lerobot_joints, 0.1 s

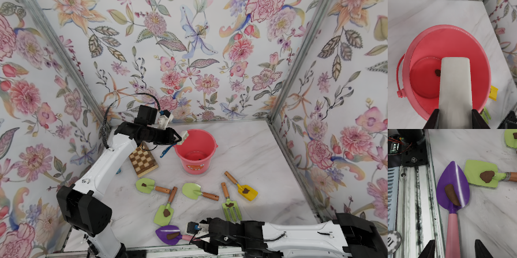R joints 79 62 24 -1 0 0, 61 0 88, 16 76 -63, 98 -20 0, 42. L joints -21 105 106 -53 28 -15, 405 61 261, 35 -63 -69, -39 -77 51, 33. Camera -58 -13 822, 68 -1 -73, -5 -100 -3
{"right_j1.pos": 78.9, "right_j2.pos": 61.9, "right_j3.pos": 23.6, "right_j4.pos": -0.9, "right_j5.pos": 0.0, "right_j6.pos": 0.2, "right_grip.pos": 44, "left_j1.pos": -21.3, "left_j2.pos": 104.6, "left_j3.pos": 105.8, "left_j4.pos": -52.7, "left_j5.pos": 28.2, "left_j6.pos": -15.2, "left_grip.pos": 35}

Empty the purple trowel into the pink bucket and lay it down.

{"right_j1.pos": 78.9, "right_j2.pos": 61.9, "right_j3.pos": 23.6, "right_j4.pos": -0.9, "right_j5.pos": 0.0, "right_j6.pos": 0.2, "right_grip.pos": 44, "left_j1.pos": -21.3, "left_j2.pos": 104.6, "left_j3.pos": 105.8, "left_j4.pos": -52.7, "left_j5.pos": 28.2, "left_j6.pos": -15.2, "left_grip.pos": 0}
